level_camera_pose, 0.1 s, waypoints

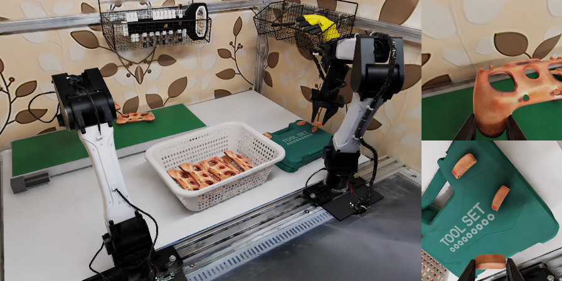R 352 508 957, -16 99 6, 96 17 -23, 30. L -435 497 983, -24 41 88, 97 5 24, 28. Camera 634, 0 52 85, 100 1 0
R588627489484599506596517477030 L391624496476541588597505524028

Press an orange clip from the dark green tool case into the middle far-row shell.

R571624492471593524588535469000 L411617493486542590599510511000
